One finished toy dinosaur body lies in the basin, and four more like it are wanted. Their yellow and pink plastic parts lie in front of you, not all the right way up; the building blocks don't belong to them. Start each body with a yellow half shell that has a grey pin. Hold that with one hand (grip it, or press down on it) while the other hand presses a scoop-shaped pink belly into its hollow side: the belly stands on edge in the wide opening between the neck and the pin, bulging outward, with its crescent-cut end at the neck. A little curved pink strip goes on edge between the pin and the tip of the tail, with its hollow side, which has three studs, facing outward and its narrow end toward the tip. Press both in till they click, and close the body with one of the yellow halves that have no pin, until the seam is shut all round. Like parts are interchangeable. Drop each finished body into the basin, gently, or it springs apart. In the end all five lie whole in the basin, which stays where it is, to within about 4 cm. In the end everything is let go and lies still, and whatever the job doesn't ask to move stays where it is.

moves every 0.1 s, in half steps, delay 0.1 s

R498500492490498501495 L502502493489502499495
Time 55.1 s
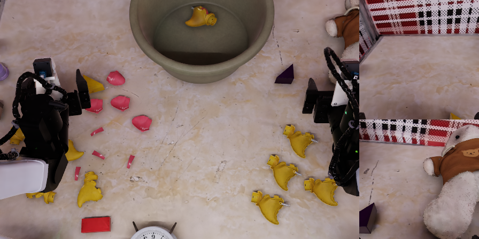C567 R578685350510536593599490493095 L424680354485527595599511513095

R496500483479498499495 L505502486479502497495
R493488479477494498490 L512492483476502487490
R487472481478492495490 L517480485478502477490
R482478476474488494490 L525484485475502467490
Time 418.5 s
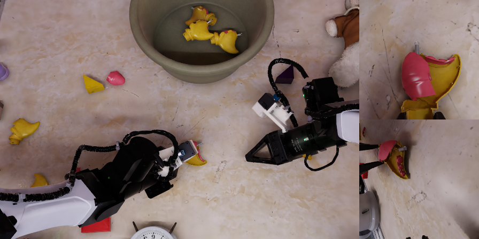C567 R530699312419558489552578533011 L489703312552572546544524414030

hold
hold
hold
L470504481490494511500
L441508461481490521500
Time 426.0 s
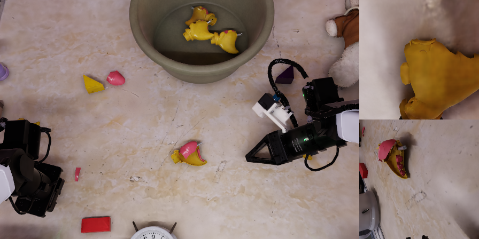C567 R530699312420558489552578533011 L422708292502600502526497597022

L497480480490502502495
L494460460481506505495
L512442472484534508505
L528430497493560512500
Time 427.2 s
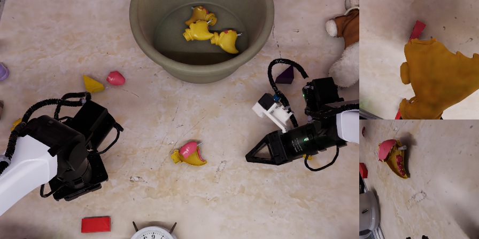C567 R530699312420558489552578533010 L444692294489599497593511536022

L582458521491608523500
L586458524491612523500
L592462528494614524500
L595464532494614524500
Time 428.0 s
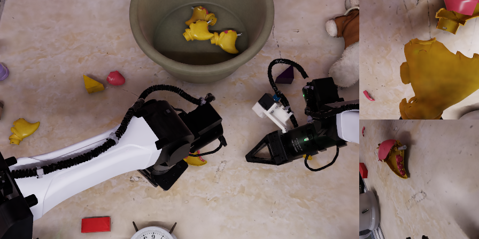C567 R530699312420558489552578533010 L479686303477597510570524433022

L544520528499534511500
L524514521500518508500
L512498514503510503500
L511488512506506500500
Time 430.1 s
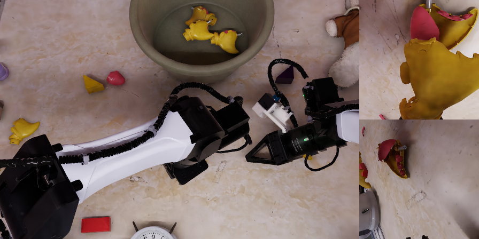C567 R530699312420558489552578533010 L487690308473595513554526420022

L515524509495496503500
L503522503
L503520503
L505514505
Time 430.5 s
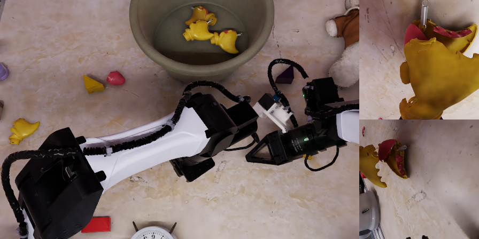C567 R530699312420558489552578533010 L489694309469595511554527420022

L505512505
L507510504
L507508504
L505508503
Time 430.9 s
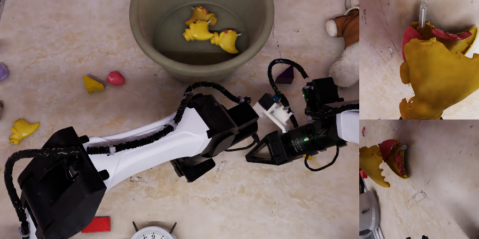C567 R530699312420558489552578533010 L489694309469595511553527420022

L505508503
L505506503
L504506501
L502506500
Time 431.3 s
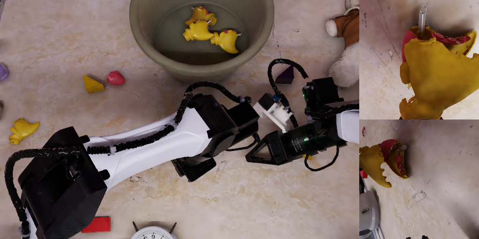C567 R530699312420558489552578533010 L490695310470595511554526420022

L500504498
L498504499
L496502499
L496502499
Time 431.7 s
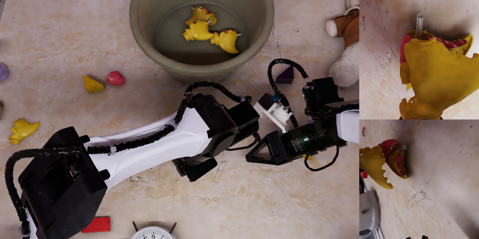C567 R530699312420558489552578533010 L491695310471595511554525420022

L496502499
L498502499
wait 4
L496502501
L497504503498498500500
L495506503
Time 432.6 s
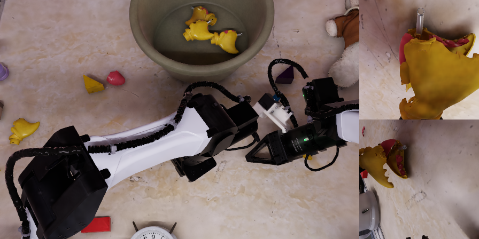C567 R530699312420558489552578533010 L490696309471595510555525420022

L497508505
L499508502
L500508502
L500510502
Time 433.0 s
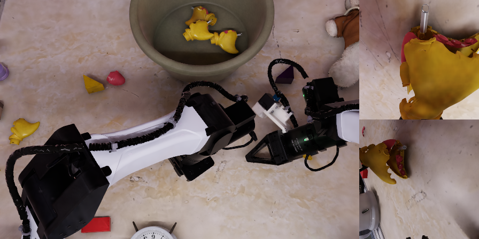C567 R530699312420558489552578533010 L489697310470595509555525421022

L501510504
L501510504
L501510506
L501512506
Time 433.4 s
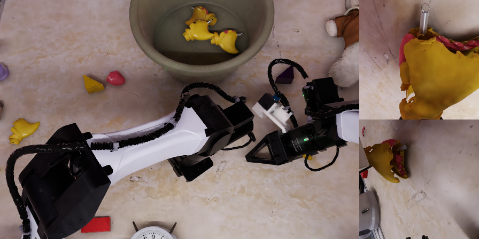C567 R530699312420558489552578533010 L489698310470595509556525421022

L499514504
L499514504
L499514504
L501512504
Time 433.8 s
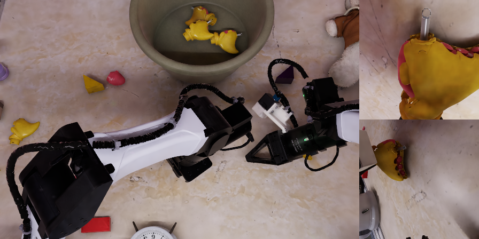C567 R530699312420558489552578533010 L488700310470595509556525421022

L503514503498502499500
L503516503
L502518501
L502518501
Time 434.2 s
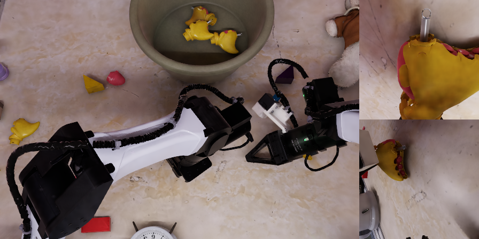C567 R530699312420558489552578533010 L488701310470595509556525421022

L504518501
L504516501
L504514501
L504514501
L504514501
L504514501
L504512501
L504512501
L502512501
L502516501498502499490
L502518500
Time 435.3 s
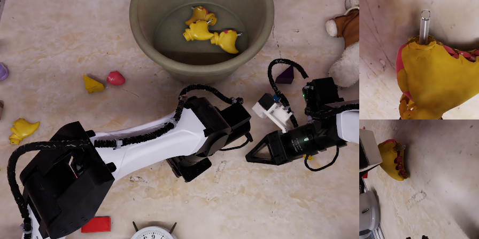C567 R530699312420558489552578533010 L488701310470595508556525421021

L502522500496502499490
L501526498
L501530498494500500490
L501532496494500500490
L500532494494500500490
L499532494494500500490
L499530494494500500490
L499530494494500500490
L499530494492500500490
L499530494492500500490
L499530494494500500490
L500530494494500500490
L499534494492500500490
L498540492492500500490
L498544492490498501490
L498546490490498501490
L495550489488498503490
L493554487488498503490
L493552489488498503490
L493552489488498503490
L493552489488498503490
L493552489488498503490
L493552489488498503490
L493552489488498503490
L493552489488498503490
L493552489488498503490
L496530493494498501490
L500508498498500500490
L500500500500502500490
L503492503
L503492505
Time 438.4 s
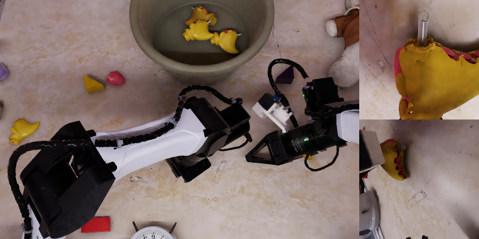C567 R530699312420558489552578533010 L488702310470595508556524420021

L505492505
L505494503
L505494503
L505494505
L505494503
L505494503
L505494505
L505494505501500498514
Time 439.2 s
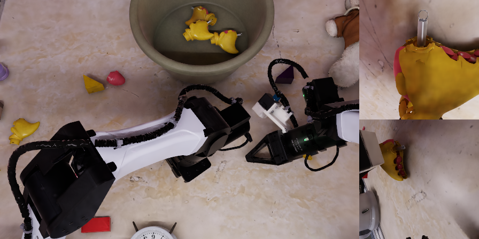C567 R530699312420558489552578533010 L488702310470595508555524420021

L505494505501500498512
L505494505503500497508
L503490503
L503490503
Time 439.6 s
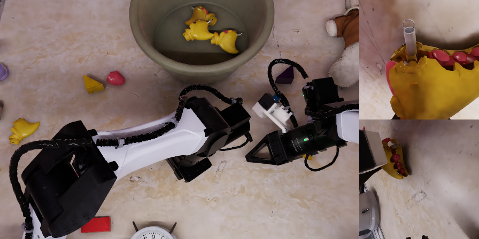C567 R530699312420558489552578533010 L488702310470595508556524420033

L500490502
L501488504501510498500
L501486506501518498500
L501486506501520498500
L499484504501522496500
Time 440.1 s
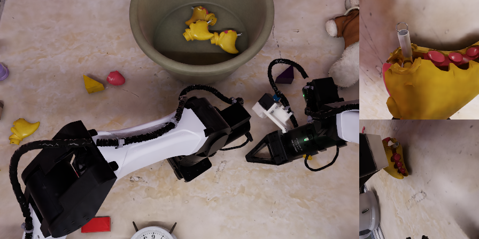C567 R530699312420558489552578533010 L488703311471595508552523418033

L499482504503516497500
L499482504503510497500
L500484506503506497500
L499486504
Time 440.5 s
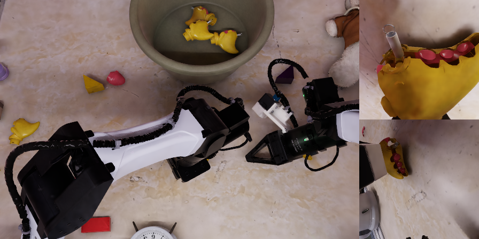C567 R530699312420558489552578533010 L488702311472596509547522414033

L499486504
L499486504
L497488503
L497492503
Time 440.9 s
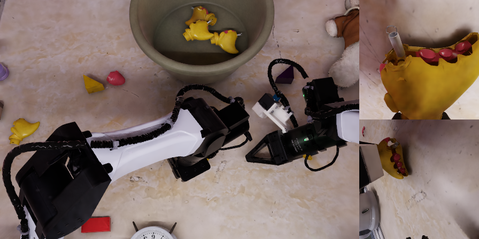C567 R530699312420558489552578533010 L489701311473596510546522414033

L496496501
hold
hold
hold
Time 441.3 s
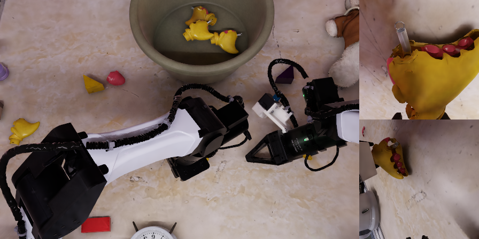C567 R530699312420558489552578533010 L488700311474596511546522414033

L499502496518494491500
L502502491537490482500
L504504491546486476500
L523500500548486471500
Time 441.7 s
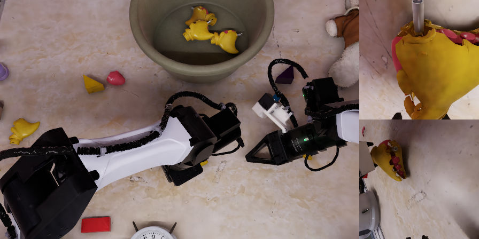C567 R530699312420558489552578533010 L484702309475595518548528417033

L533504514537488476500
L530506521525490483500
L525502518516494488500
L517504510508496492500
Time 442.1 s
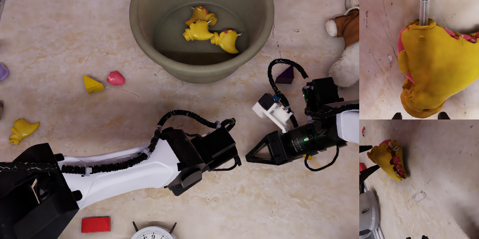C567 R530699312420558489552578533010 L486702309482593532554536424033

L511504503505498497500
L509502502
L509502502
L508502500
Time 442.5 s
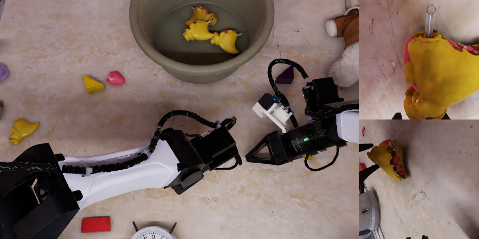C567 R530699312420558489552578533010 L487702310484593534555537425033

L506504499
L504504499
L502504500
hold
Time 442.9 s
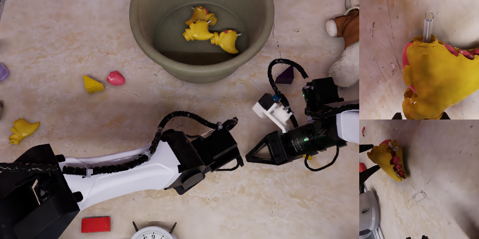C567 R530699312420558489552578533010 L488702310484592535556537426033

L500504500
hold
hold
hold
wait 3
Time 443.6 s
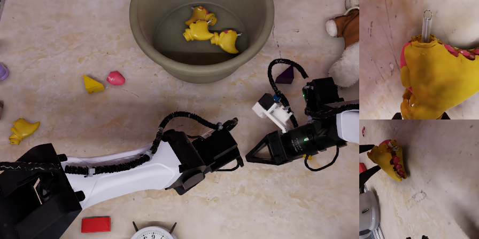C567 R530699312420558489552578533010 L488703310484592535556537426033

hold
L500498500501514498468
L500500500503528497468
L500500498501526498480
L499496496500518498480
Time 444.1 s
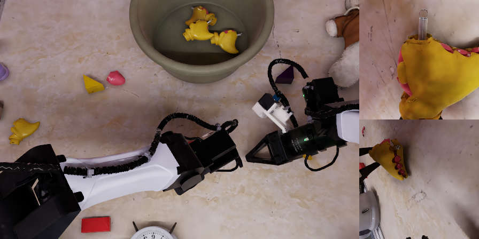C567 R530699312420558489552578533010 L488703311486592537552539424021

L501498496498510499480
L499498494498506499490
L498498492497506497490
L496498493497504497490
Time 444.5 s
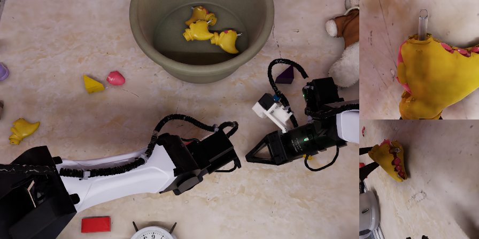C567 R530699312420558489552578533010 L488703311487592538548539422021

L496498493
L499498494
L499500496
hold
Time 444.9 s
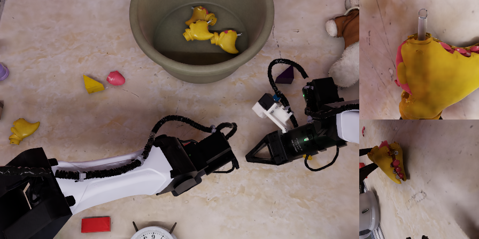C567 R530699312420558489552578533010 L488703311489592538547538420021

hold
hold
hold
hold
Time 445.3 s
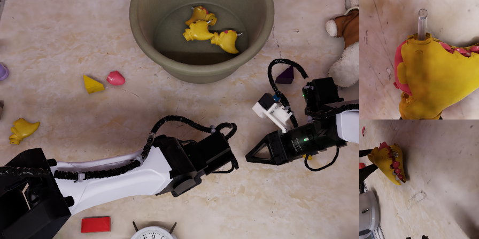C567 R530699312420558489552578533010 L488703310490592537547538420021

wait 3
L500494498
L501492498
L501486496
L499482494
L500476492
L504472491
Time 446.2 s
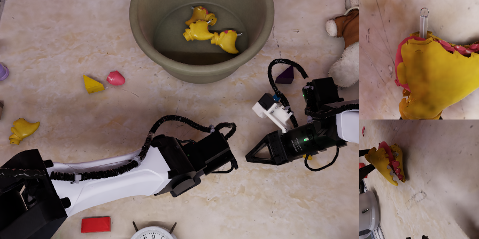C567 R530699312420558489552578533010 L487701310490592537547537420021

L506468490
L508464492
L505458488
L499456486
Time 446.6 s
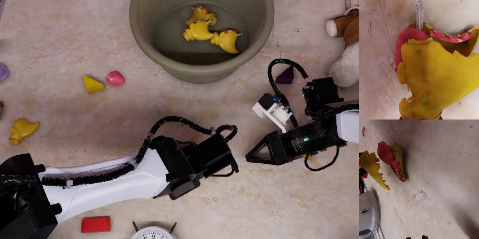C567 R530699312420558489552578533010 L487698308489592537546537419021

L486458479
L476462477
L469474477
L463488476
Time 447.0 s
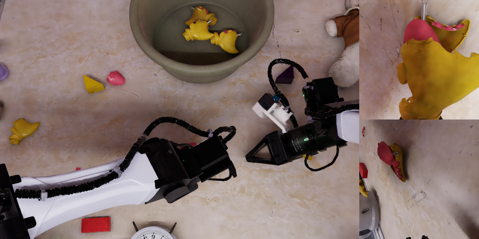C567 R530699312420558489552578533010 L486692305492592538547537420021

L473498484498498507490
L485500491
L495500497
hold
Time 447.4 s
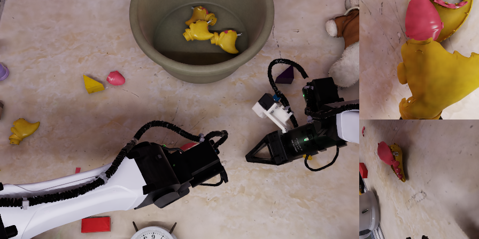C567 R530699312420558489552578533010 L482691303490592537546537420021

hold
hold
hold
hold
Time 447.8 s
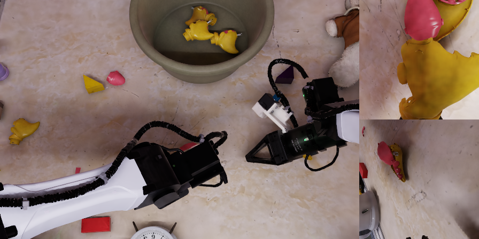C567 R530699312420558489552578533010 L481691302489592537546537420021

hold
L503500503
L503500503
L503500503
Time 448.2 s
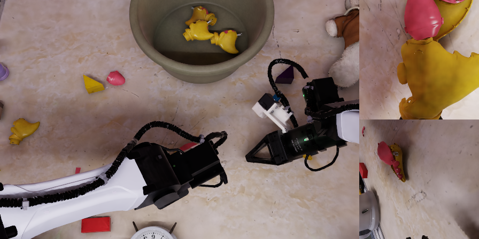C567 R530699312420558489552578533010 L481691302489592536547537420021

hold
hold
hold
hold
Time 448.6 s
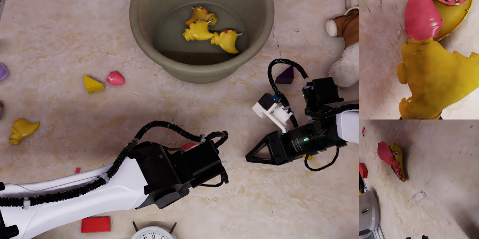C567 R530699312420558489552578533010 L482691302489592536547537420021

hold
R513496484494494483535 L502480491491500496505
R527494468489490466535 L502460483481500490500
R519484477504474451519 L478464512473488484500
R506476490521460445500 L449476542469478477500
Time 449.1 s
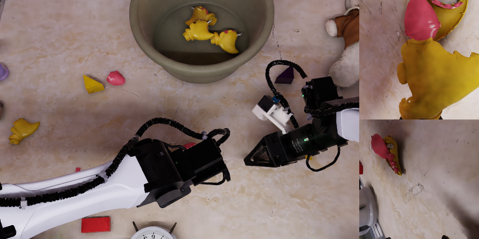C567 R531699310425564485558575533044 L483688302491594534548534419021

R494478500533450444500 L415502565468470479500
R494484501535446444500 L411520566468474479500
R496490501537446441500 L417538556466478480500
R495490505539446443500 L419552555466480482500
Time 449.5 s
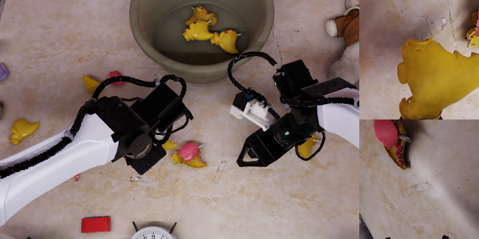C567 R526694310447583481561552559045 L469688315493598519567519428021

R492492508541446442500 L423566554469482483500
R492492510542446444500 L432568558475482484500
R489494515542446444500 L454558557485488483500
R488498517542448446500 L472550554492492485500
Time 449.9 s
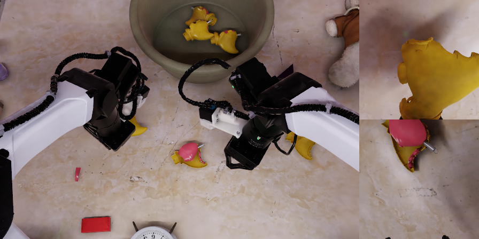C567 R520690309474596489548523585045 L453698324494600503578506438021

R485502520544448446500 L494542533495500487500
R483500521546448447500 L506538515495502489500
R475496525551448448500 L509528502496504491500
R472492528551448450500 L507522496496502493500
